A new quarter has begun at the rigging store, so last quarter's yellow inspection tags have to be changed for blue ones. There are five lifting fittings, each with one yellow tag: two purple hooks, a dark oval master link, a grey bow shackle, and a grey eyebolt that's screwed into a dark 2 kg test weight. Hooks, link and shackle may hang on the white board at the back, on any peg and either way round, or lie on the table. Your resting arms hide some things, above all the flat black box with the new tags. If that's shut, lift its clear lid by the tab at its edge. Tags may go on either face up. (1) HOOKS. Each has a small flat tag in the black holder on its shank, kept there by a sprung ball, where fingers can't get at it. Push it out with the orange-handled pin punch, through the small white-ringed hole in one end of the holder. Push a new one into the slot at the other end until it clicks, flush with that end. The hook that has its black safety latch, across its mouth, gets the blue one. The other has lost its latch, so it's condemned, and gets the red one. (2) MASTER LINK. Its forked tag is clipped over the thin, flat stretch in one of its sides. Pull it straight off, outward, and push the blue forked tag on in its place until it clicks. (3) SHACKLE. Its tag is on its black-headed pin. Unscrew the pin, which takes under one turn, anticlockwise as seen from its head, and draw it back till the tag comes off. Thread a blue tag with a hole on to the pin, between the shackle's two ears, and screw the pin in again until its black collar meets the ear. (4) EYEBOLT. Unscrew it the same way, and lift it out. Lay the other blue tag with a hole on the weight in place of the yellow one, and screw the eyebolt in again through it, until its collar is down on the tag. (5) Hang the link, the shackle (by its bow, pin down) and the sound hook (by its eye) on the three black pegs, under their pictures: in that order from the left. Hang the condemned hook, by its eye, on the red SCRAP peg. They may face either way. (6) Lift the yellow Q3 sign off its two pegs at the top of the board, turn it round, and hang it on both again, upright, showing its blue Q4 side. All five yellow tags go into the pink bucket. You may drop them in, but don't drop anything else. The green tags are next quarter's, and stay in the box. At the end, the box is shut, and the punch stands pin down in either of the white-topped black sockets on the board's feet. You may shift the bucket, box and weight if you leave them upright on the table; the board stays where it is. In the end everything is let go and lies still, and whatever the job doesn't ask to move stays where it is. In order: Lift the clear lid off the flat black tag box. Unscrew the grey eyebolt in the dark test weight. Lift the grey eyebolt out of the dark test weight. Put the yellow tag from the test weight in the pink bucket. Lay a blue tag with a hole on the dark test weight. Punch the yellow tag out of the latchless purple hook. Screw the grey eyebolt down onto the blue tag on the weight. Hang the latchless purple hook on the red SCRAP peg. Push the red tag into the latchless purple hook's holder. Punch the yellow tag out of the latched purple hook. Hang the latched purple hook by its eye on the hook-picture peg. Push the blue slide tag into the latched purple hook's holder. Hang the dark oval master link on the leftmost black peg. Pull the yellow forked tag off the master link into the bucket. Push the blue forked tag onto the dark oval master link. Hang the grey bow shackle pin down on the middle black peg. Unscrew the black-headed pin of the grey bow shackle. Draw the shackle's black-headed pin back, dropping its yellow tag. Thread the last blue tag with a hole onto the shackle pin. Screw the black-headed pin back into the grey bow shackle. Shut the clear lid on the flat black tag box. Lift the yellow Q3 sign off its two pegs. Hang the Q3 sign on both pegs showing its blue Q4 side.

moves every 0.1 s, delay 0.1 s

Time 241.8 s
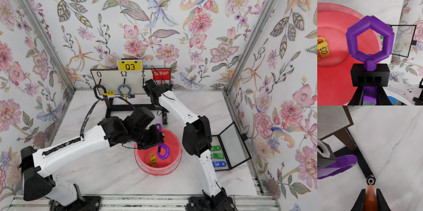C550 R513682400527584548589497455017 L505660332562576520575435514020

R503499501
hold
R501499501
hold
R501501501
R501503502
R501506501
R501509501
R500510501
R500510501
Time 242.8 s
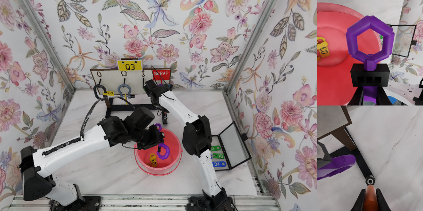C550 R513683400527584547589496455017 L505660332562576520575435514020

R500510501
R500510500
R500510499
R500508499
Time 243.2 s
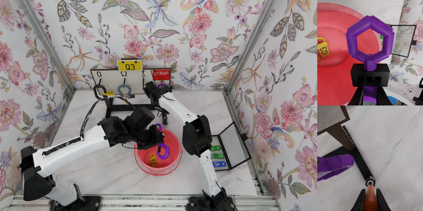C550 R513686401528584547589496454017 L505660332562576520575435514020

R500507499
R500506499
R500506499
R500506498
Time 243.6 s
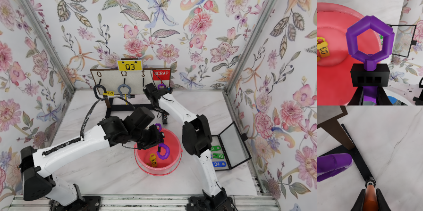C550 R513689401528584547589496454017 L505660332562576520575435514020

R500506498
R500506498
R500504498
R500504498
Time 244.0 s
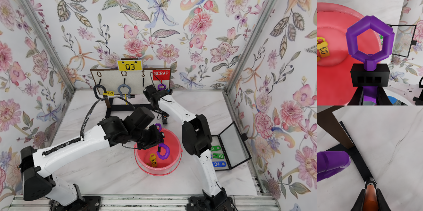C550 R513692401528584547589496454017 L505660332562576520575435514020

R500504498
R500503498
R500503498
R500504498
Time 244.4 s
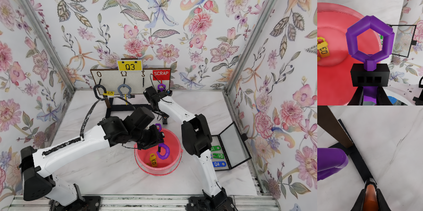C550 R513694401528584547589496454017 L505660332562576520575435514020

R500504498
R500503498
R500502498
R500501498
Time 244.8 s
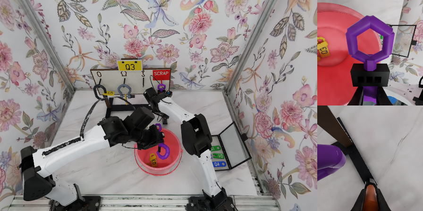C550 R513696401528584547589496454017 L505660332562576520575435514020

R500501498
R500501497
R500500500500500500490
hold
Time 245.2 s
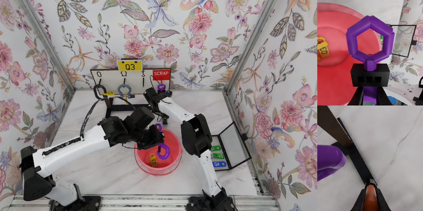C550 R513696401528584547589496454017 L505660332562576520575435514020

hold
hold
R500500500500500500520
R500500500500500500520
R500500500500500500517
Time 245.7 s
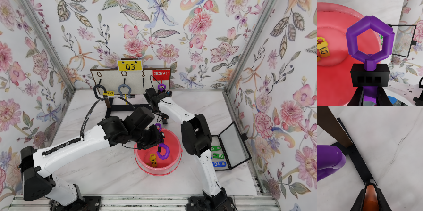C550 R513696401528584547589496454035 L505660332562576520575435514020

hold
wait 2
R497493496
R494487493
R492474487500498500500
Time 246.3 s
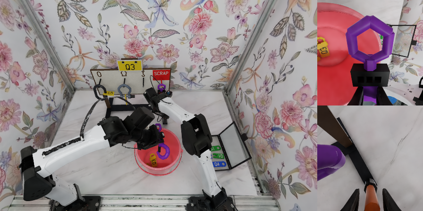C550 R514696400528584547589495454035 L505660332562576520575435514020

R492464484
R499465480499492499500
R507466480499487499500
R516471479498481499500
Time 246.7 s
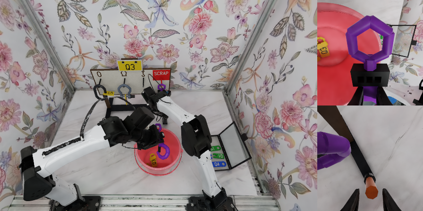C550 R513690396528584546591492459035 L505660332562576520575435514020

R518480480497477499500
R518488485497474499500
R515492488497472500500
R512492489497470500500
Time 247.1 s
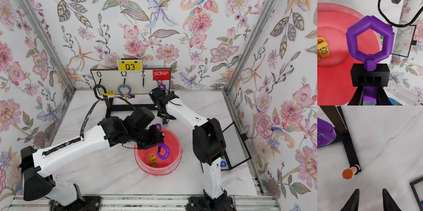C550 R521688389522587545597486479035 L505660332562576520575435514020

R511491489498469501500
R510491488498469501500
R510492487498469501500
R510494488498468501500
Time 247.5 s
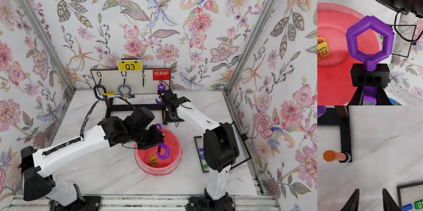C550 R528689384512589543599484505035 L505660332562576520575435514020

R510496487498468501500
R511497486498468501500
R510497486498468501500
R510498485498468501500
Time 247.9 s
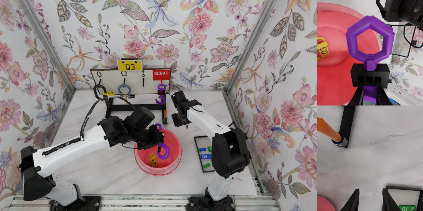C550 R535690379503592539593483532035 L505660332562576520575435514020

R509499485498467501500
R510501483498467501500
R510501483498467501500
R510502482498467501500
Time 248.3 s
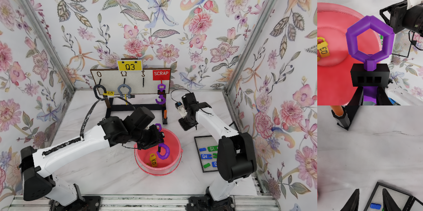C550 R542693375496594534581483556035 L505660332562576520575435514020

R510503481497467501500
R511506478496467501500
R511507476495467501500
R511508475495467501500
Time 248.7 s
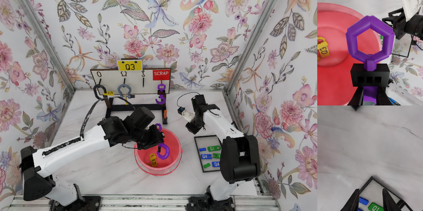C550 R549696371490596527563485576035 L505660332562576520575435514020

R511508475495467501500
R511510475495467501500
R511511474495467501500
R511513474494467501500
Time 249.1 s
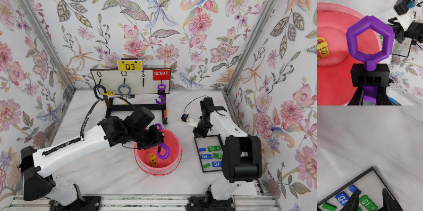C550 R556699365487597519540488591035 L505660332562576520575435514020

R511516473493468501500
R511518474492468501500
R510520474492469501500
R504517477493476502500
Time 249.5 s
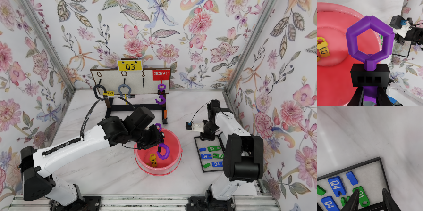C550 R562703361487598511514490599035 L505660332562576520575435514020

R502514479493479503500
R502512481494482503500
R503513481494484503500
R502512481494486502500
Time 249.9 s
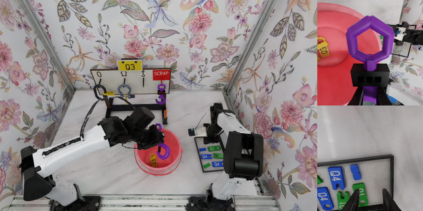C550 R565706358487599506497493600035 L505660332562576520575435514020

R500510483494488502500
R500509484494489502500
R500510484494490502500
R501510483494490502500
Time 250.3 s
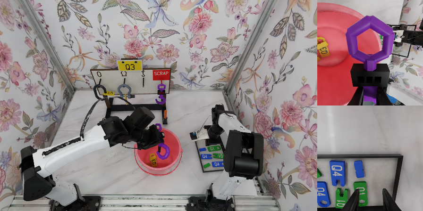C550 R567708356487599504487495599035 L505660332562576520575435514020

R500509483494491503500
R498507485494494503500
R496506486495496503500
R494505487495497503500
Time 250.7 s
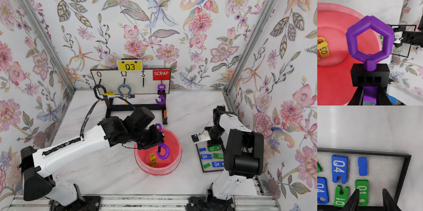C550 R569709355488599502482496598035 L505660332562576520575435514020

R494504487495498503500
R494504488495498503500
R494504488495498503500
R494503489495499503500
